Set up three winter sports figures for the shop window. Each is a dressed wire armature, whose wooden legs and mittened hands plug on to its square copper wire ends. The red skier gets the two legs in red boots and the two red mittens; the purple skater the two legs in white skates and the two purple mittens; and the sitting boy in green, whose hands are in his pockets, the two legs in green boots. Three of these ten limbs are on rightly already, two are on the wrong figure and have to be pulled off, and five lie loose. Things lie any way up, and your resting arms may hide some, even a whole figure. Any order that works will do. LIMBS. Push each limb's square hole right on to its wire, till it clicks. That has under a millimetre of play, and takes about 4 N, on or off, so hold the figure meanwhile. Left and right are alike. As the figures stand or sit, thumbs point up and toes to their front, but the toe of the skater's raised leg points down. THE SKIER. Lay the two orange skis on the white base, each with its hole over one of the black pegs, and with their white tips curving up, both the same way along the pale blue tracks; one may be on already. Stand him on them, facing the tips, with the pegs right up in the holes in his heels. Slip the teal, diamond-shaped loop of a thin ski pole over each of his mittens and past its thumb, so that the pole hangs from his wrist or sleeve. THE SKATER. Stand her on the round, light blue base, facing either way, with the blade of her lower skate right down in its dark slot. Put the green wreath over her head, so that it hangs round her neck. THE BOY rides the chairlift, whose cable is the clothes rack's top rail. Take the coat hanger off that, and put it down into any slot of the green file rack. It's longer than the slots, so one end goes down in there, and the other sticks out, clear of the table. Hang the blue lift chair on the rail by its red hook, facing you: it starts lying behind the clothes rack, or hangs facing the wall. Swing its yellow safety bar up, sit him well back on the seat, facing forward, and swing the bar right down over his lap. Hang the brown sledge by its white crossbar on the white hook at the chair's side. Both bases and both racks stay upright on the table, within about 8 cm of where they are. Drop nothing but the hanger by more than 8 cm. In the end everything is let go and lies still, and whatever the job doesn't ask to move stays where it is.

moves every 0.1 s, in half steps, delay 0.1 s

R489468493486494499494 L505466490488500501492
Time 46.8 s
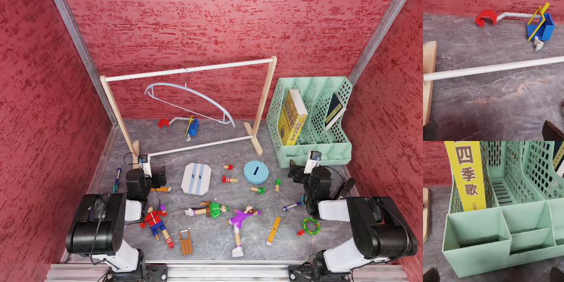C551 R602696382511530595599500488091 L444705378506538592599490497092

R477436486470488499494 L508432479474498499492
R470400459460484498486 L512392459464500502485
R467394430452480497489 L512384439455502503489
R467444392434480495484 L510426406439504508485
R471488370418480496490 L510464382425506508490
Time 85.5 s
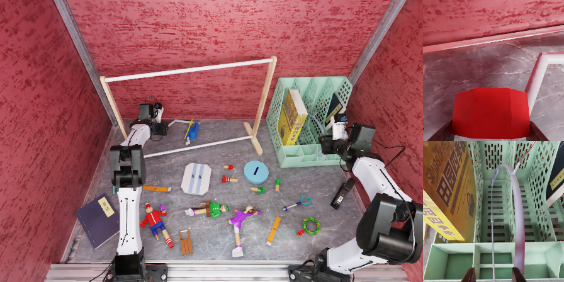C551 R619673396494555583600501507029 L443712444515572568598498480063

L569352489542532524490
L573348475543536531490
L549358489540528522490
L555344492546528523490
L560340486548530523490
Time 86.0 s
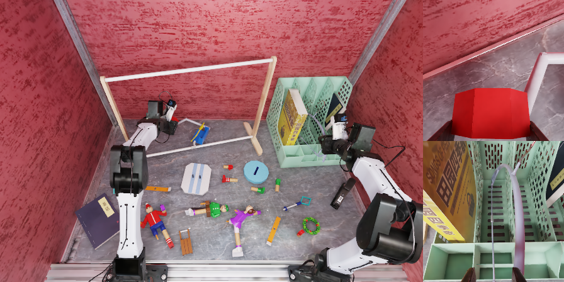C551 R619673396494555583600501507029 L457699439519566572591515462063

L569340471549534527490
L550360481542526520490
L556352480546528521490
L559350476550528523490
L568346463551530527490
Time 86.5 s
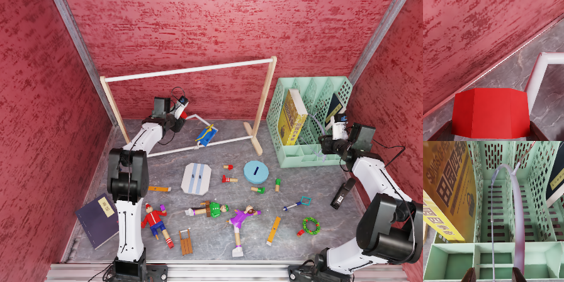C551 R619673396494555583600501507029 L467684434523558578580534451063

L549362475544522519490
L555352473548524519490
L555350470552526521490
L561344458554528526490
L541362470547522517490
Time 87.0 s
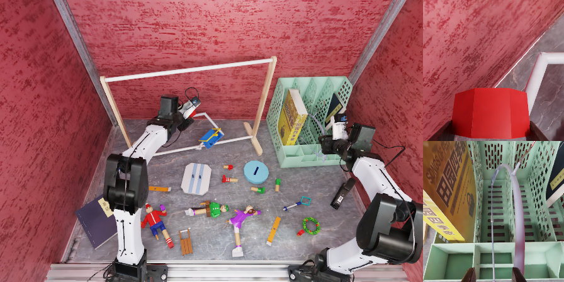C551 R619673396494555583600501507029 L478671428528549582565553446063

L550352467550522517490
L552350463552524519490
L559344454556526524490
L542364462547520517490
L546356459550520517490
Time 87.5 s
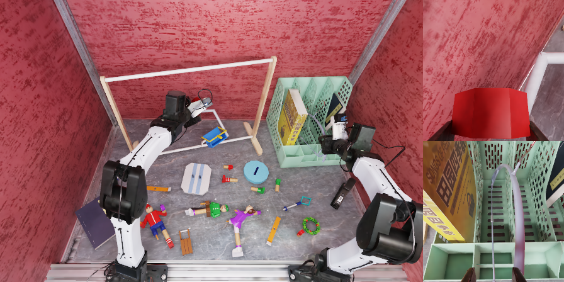C551 R619673396494555583600501507029 L489656422535539585548571448063

L546352459552520519490
L555342453558524522490
L538354462551518515490
L540338460555518514490
L523350470548512507490
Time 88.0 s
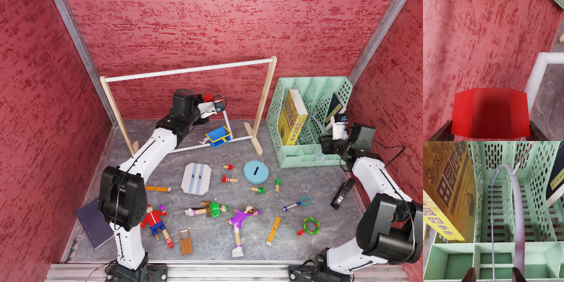C551 R619673396494555583600501507029 L500647417542531585529584454063

L530332463555516510490
L517348468548512505490
L530334461554516508490
L522350464548512503490
L532338459554516508490
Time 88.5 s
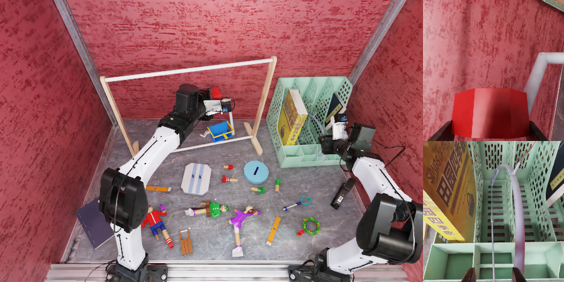C551 R619673396494555583600501507029 L505637415546524585517592465063

L522360464546512505490
L530348465551516509490
L540344466555518516490
L535352488553520515490
L531378511547518515490
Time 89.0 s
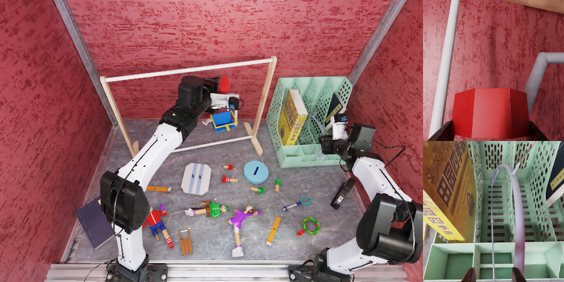C551 R619673396494555583600501507029 L512620412552512585506598483063

L518430516531512511490
L507470509517508510490
L498482498511506507490
L495466491512504501490
L493452489516504498490
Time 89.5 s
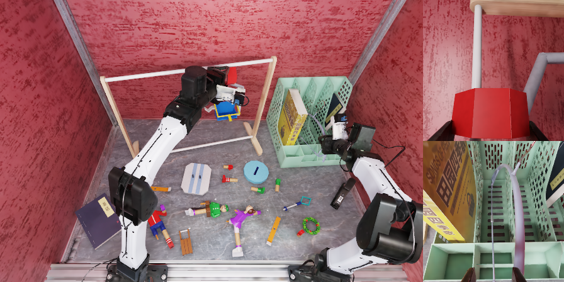C551 R619673396494555583600501507029 L517615415557508582498600492063

L491448489517502496490
L491450489517502496490
L493450491515502493490
L495454489513502495490
L495462489511500495490
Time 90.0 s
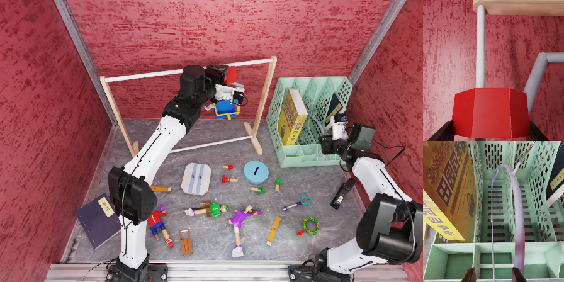C551 R619673396494555583600501507029 L516613415558505582498600495063

L497478492506500497490
L497492494
L497498494
L499500494
L498504496
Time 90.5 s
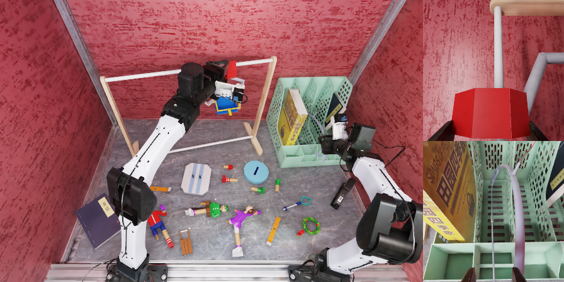C551 R619673396494555583600501507029 L516608414558500581500600500063

L500510500
L502514502
L502516504
L502514504
L502510504
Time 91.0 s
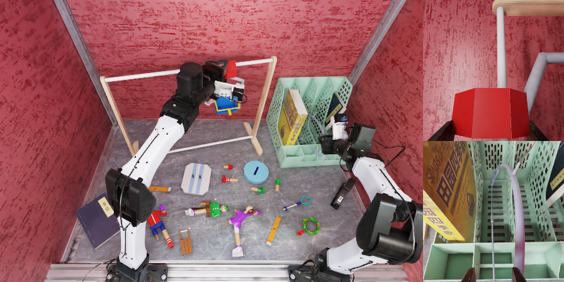C551 R619673396494555583600501507029 L516608414558500581500600500063

L502506502
L502504502
L502504502
L499504512
L496504520
L493502529
L492502539
L493514546494500501490
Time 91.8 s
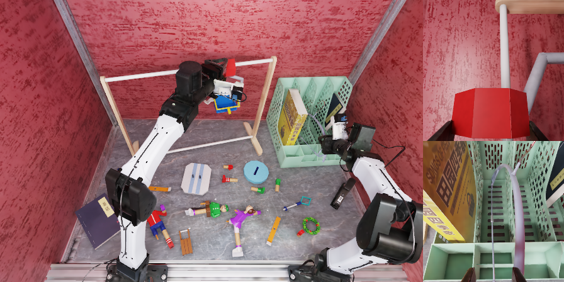C551 R619673396494555583600501507029 L515606414558499582501600501063

L497528546492500501490
L500536542490502503490
L502540538490502503490
L502534534492502501490
L501532532494502501490
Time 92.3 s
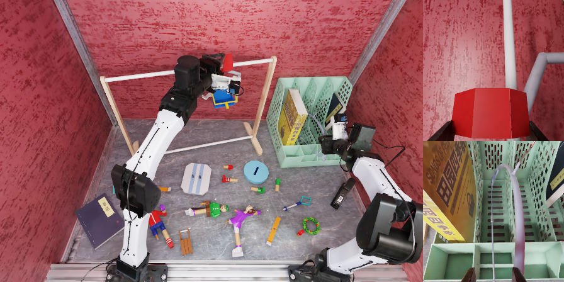C551 R619673396494555583600501507029 L513606420557499582500600501063

L501530530494502501490
L501530530
L501528526
L502526522
L504524519
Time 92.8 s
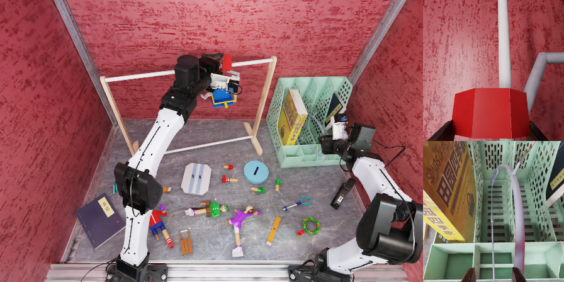C551 R619673396494555583600501507029 L512607423557500582500600500063

L502522516
L502522516
L504522517
L503522514
L503518510
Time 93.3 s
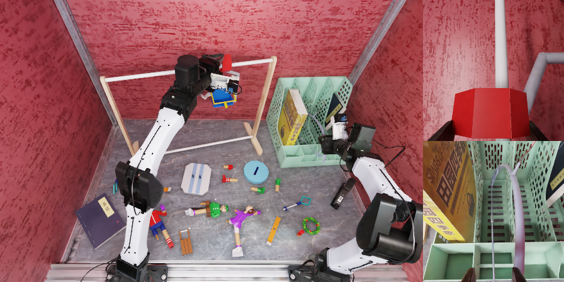C551 R619673396494555583600501507029 L513609424557501582500600500063

L502508504
hold
L500494498
L498494498
L498496498
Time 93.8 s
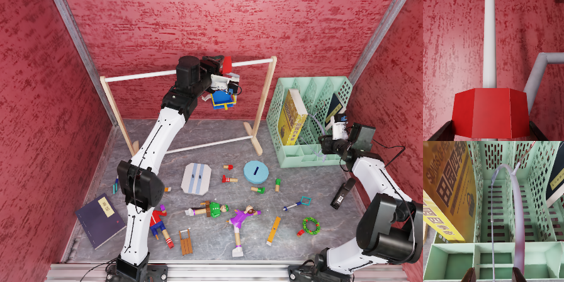C551 R619673396494555583600501507029 L513611425557502582499600497063

L498496498
hold
L500496498
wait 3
L499500494
L499502488504500498490
L499502486
L498486482506500499490
L496482483
L497480486
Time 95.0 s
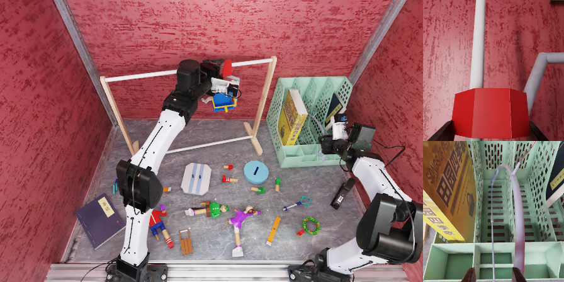C551 R619673396494555583600501507029 L513614425558502581500600497063

L495480485
L495480485
L495480485
L497480488
L497480490
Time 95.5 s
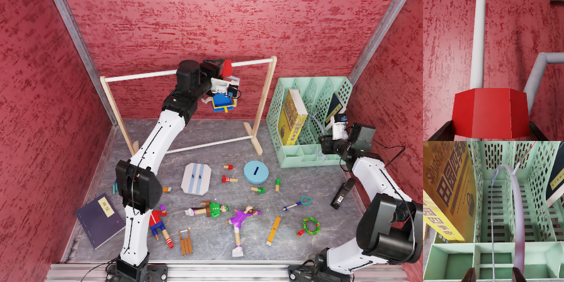C551 R619673396494555583600501507029 L513613425558502581500600498063

L499486492
L500494496
hold
L502506502
L502506504
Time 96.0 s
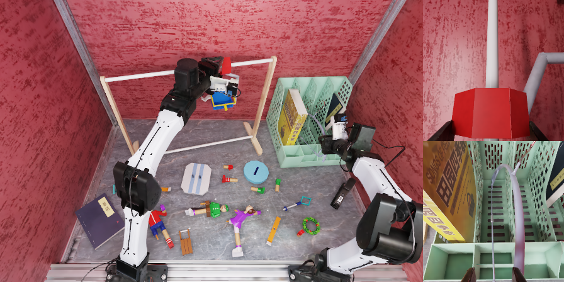C551 R619673396494555583600501507029 L512611423558500582500600499063

L502506504
L502506502
L502506502
L502506502
L502506504
L502504502
L502504502
L502510502
L502516502
L500516502
L500510498
L499500494506500499490
L499502492
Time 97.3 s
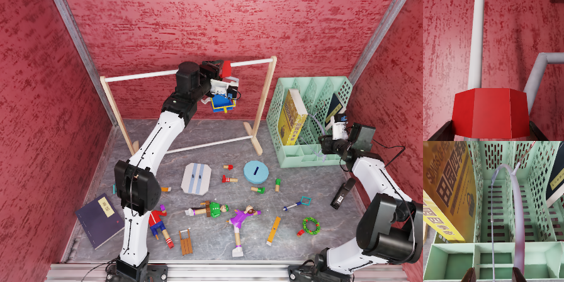C551 R619673396494555583600501507029 L513614424557501582500600499063

L499500494
L501500494
L501502494
L501502494
L501502494
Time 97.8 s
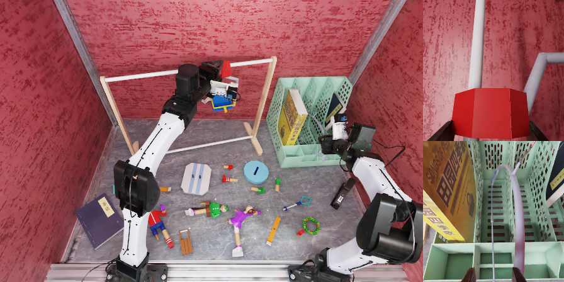C551 R619673396494555583600501507029 L512614424557499582500600501063

L501502494
L500502496
L500502496
hold
hold
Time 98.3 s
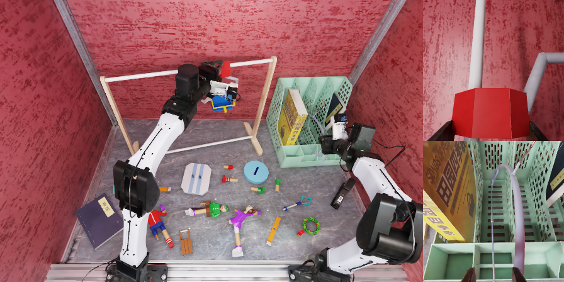C551 R619673396494555583600501507029 L512614424557499582500600502063

hold
hold
hold
hold
L502502500498502500524
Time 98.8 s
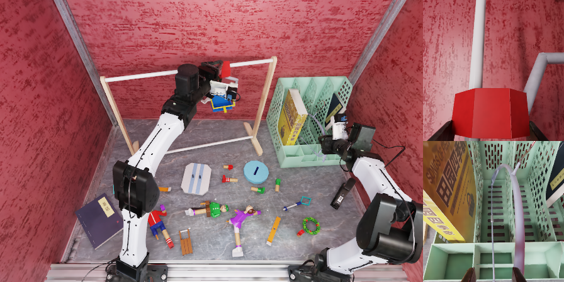C551 R619673396494555583600501507029 L512614424557499582500600501063

L502502500498502500524
L502502500498500500521
L500504502
L501510506
L501510506
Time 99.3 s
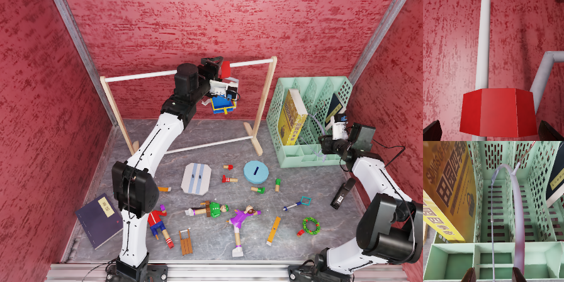C551 R619673396494555583600501507029 L512613423557498582500600502085

L501510506
L501508506
L501508506
L499506506
L501510506
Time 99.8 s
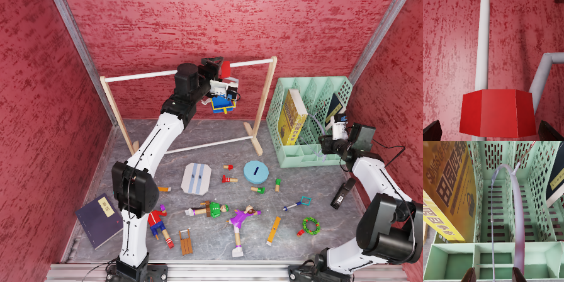C551 R619673396494555583600501507029 L512613423558499582500600501085

L501510506
L499510506
L499508506
L501510506
L501508506
L501508506
L502508504
L502508502
L500504502
L500504500
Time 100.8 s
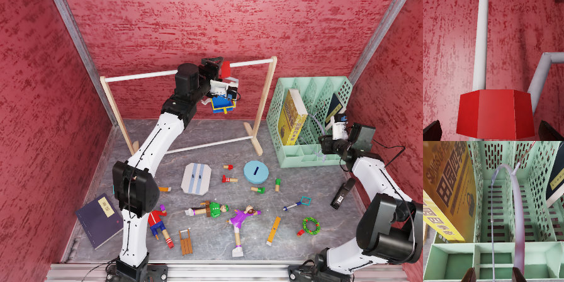C551 R619673396494555583600501507030 L512614423557499582500600501085

L500504500
hold
hold
L500504500
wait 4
L486514480
L474522461
L460518436502502500500
L452510419502504502500
L450498422506506501500
L451486427520512500478
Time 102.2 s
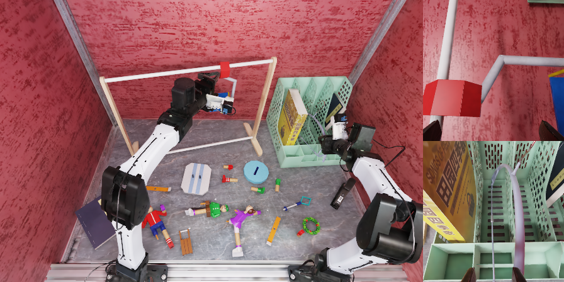C551 R619673396494555583600501507030 L508626415557506582498600494086

L459484425530518499478
L469488432532520501488
L483504448536524502479
L492510461540528502480
L493520467544530503489
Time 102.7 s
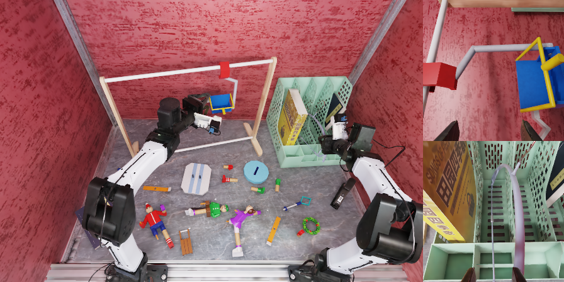C551 R619673396494555583600501507030 L501636406564503577497600499050

L498524476544530503483
L505534486544528505484
L509550493542528504492
L507528491534520503500
L514512499532516503500
